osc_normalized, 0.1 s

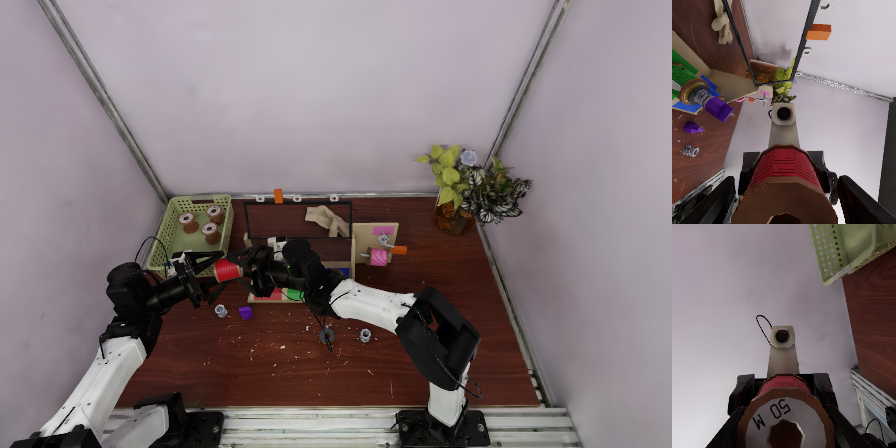R 288 166 260, 26 96 -14, -26 -7 -96, 53. L 286 197 260, 57 -82 -9, 25 7 96, 72. Camera -112 -68 900, 63 0 -77, -1 -100 -1

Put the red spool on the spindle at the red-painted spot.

[0.001, -0.009, 0.001, -0.006, -0.003, -0.002, 0.73, -0.012, 0.012, -0.004, -0.001, 0.011, 0.000, -0.59]
